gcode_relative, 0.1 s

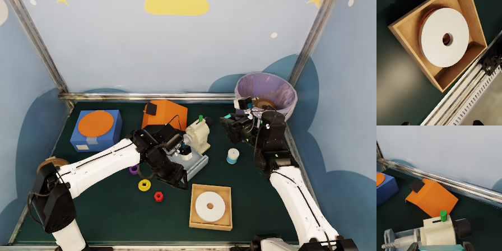R 373 -191 319, 80 55 -23, 55 -83 -5, 35. L 198 -29 168, -20 -50 -84, -51 -68 52, 51. Camera -133 -43 882, 64 -2 -76, 0 -100 2

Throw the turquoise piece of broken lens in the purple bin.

T1 G91 G1 X8.8 Y-10.4 Z6.2 A-0.5 B0.7 C-2.6 S0.0
T2 G91 G1 X-0.1 Y-7.6 Z-3.7 A1.9 B-1.2 C-1.2 S52.2
